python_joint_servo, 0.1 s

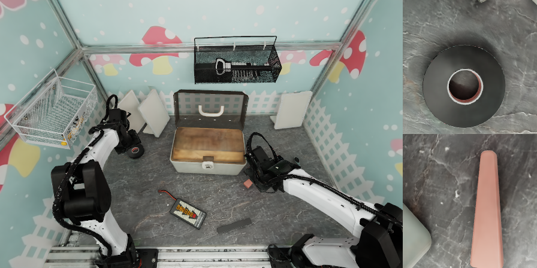R joints 31 80 53 -42 16 81, 282 -184 95, 42 -5 -90, -73 -62 -30, 54. L joints 7 106 84 -42 -4 -23, 441 377 114, 42 14 -90, 51 -86 11, 62. Camera -55 44 795, 63 0 -77, -1 -100 0
right.servo_j([0.539, 1.396, 0.917, -0.725, 0.274, 1.416])
right.gripper.move(0.054)
left.servo_j([0.129, 1.845, 1.461, -0.725, -0.069, -0.399])
left.gripper.move(0.062)

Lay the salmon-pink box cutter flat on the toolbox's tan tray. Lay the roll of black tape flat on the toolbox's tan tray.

right.servo_j([0.544, 1.411, 0.904, -0.749, 0.310, 1.438])
left.servo_j([0.116, 1.891, 1.456, -0.734, -0.166, -0.474])
left.gripper.move(0.055)
